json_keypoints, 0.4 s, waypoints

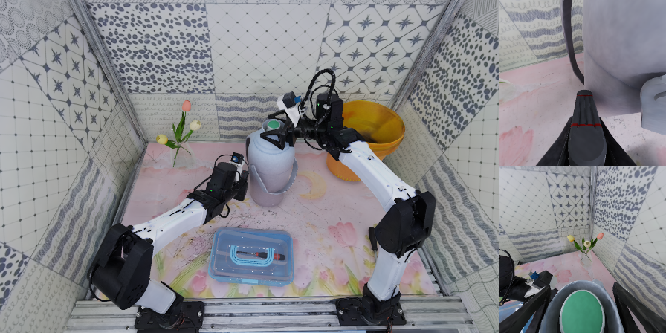R 449 1 370, 33 92 -20, 94 -34 1, 79. L 384 93 176, 76 -33 -56, -39 -92 1, 26. Camera -133 69 885, 63 -1 -77, -1 -100 0
{"right": {"points": [409.3, -109.4, 393.2, 402.8, 18.0, 369.2, 495.8, -15.5, 370.1]}, "left": {"points": [293.1, 131.8, 243.1, 375.5, 71.4, 176.0, 393.2, 113.6, 175.4]}}

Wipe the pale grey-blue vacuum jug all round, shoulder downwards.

{"right": {"points": [410.8, -110.9, 388.7, 411.1, 13.7, 363.4, 490.5, -15.0, 363.8]}, "left": {"points": [285.5, 149.9, 226.6, 367.2, 97.1, 154.4, 380.2, 126.8, 154.8]}}
